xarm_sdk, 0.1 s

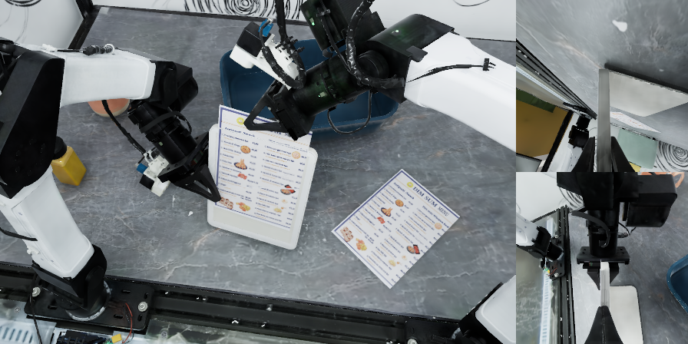R 230 64 238, -7 77 -64, 92 -19 -33, 0. L 192 127 85, -37 -60 -71, 93 -18 -33, 13. Camera -141 9 708, 52 7 -85, 13 -99 0
right.set_servo_cartesian([230.3, 63.8, 238.5, -152.4, -44.1, 58.7])
right.set_gripper_position(3)
left.set_servo_cartesian([191.8, 126.6, 84.7, -155.2, 38.9, 94.9])
left.set_gripper_position(125)

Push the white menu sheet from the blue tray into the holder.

right.set_servo_cartesian([229.4, 64.5, 233.3, -152.7, -43.1, 58.4])
right.set_gripper_position(0)
left.set_servo_cartesian([191.9, 126.6, 84.7, -155.3, 39.0, 94.8])
left.set_gripper_position(0)
